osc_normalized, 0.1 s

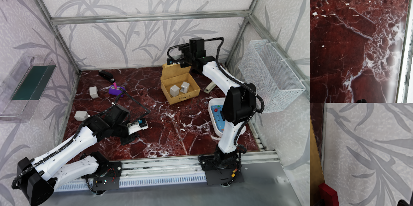R 540 -150 275, 85 27 -45, 43 13 89, 70. L 122 112 131, 11 -56 -82, -98 -20 0, 0. Camera -199 32 872, 57 -2 -82, -6 -100 -2

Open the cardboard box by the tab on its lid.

[0.044, 0.014, 0.005, -0.002, 0.006, -0.001, -0.48, 0.000, 0.000, 0.000, 0.000, 0.000, 0.000, 1.00]
